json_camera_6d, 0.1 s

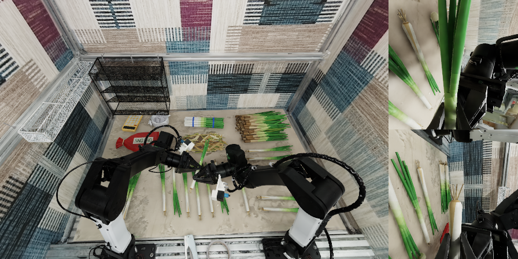R 11 201 705, -96 27 0, -19 -68 -71, 13. L 16 165 735, 93 33 16, 32 -51 -80, 13. Camera 798, -1 -63 -78
{"right": {"position": [0.011, 0.201, 0.705], "rotation": [0.196, 0.685, -0.702, -0.192, -0.675, -0.712], "gripper": 0.013}, "left": {"position": [0.016, 0.165, 0.735], "rotation": [0.180, -0.792, 0.584, 0.322, -0.514, -0.795], "gripper": 0.013}}

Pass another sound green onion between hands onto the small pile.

{"right": {"position": [0.014, 0.201, 0.706], "rotation": [0.178, 0.686, -0.705, -0.192, -0.678, -0.709], "gripper": 0.036}, "left": {"position": [0.015, 0.166, 0.735], "rotation": [0.182, -0.787, 0.590, 0.325, -0.518, -0.791], "gripper": 0.011}}
